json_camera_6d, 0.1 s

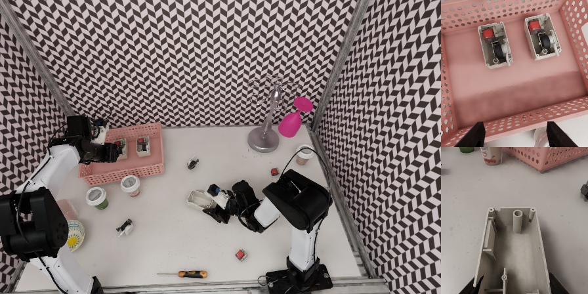R -43 217 924, -82 4 58, 39 -71 59, 56. L -414 27 911, 3 10 99, 100 0 -3, 55. Camera 874, 0 -65 -76
{"right": {"position": [-0.043, 0.217, 0.924], "rotation": [-0.429, -0.706, -0.563, 0.386, -0.707, 0.593], "gripper": 0.056}, "left": {"position": [-0.414, 0.027, 0.911], "rotation": [0.006, -0.995, 0.102, 1.000, 0.003, -0.026], "gripper": 0.055}}

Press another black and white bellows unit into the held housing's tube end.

{"right": {"position": [-0.042, 0.222, 0.925], "rotation": [-0.438, -0.707, -0.556, 0.378, -0.706, 0.600], "gripper": 0.015}, "left": {"position": [-0.392, 0.089, 0.849], "rotation": [0.176, -0.983, 0.057, 0.972, 0.164, -0.169], "gripper": 0.054}}
